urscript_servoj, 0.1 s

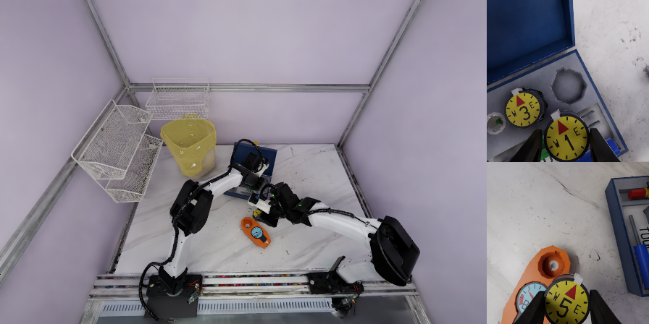R joints 42 82 48 -19 -16 -21, 239 -21 110, 25 59 -77, 93 -36 2, 39. L joints -37 122 95 -32 5 3, 416 -31 81, 35 -39 -85, -68 -73 6, 39. Camera -128 64 901, 64 -2 -77, -2 -100 2
servoj([0.7284, 1.4370, 0.8425, -0.3310, -0.2846, -0.3746]) # right
rq_move(148) # right
servoj([-0.6431, 2.1311, 1.6587, -0.5506, 0.0895, 0.0485]) # left
rq_move(148) # left

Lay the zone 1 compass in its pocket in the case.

servoj([0.7768, 1.5101, 0.8860, -0.2910, -0.2656, -0.3577]) # right
rq_move(255) # right
servoj([-0.6550, 2.1859, 1.7823, -0.4991, 0.0775, 0.0963]) # left
rq_move(255) # left
